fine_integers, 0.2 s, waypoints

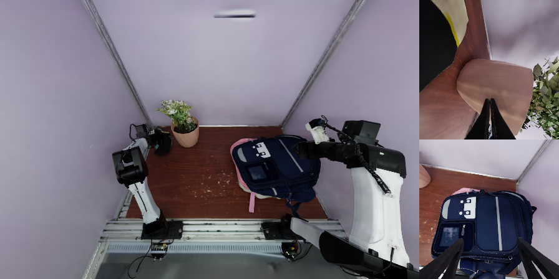R 282 -353 342, 69 5 -72, 14 -99 6, 86. L 552 367 129, 69 -58 -43, 43 -15 89, 0. Camera -51 61 790, 64 1 -77, 0 -100 -1
28163,-35263,34206,28984,2391,11808,8567,55177,36665,12896,17750,10059,4469,0

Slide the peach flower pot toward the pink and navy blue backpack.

28158,-35242,34226,28988,2386,11811,8617,58828,34057,15230,17484,8730,4214,0
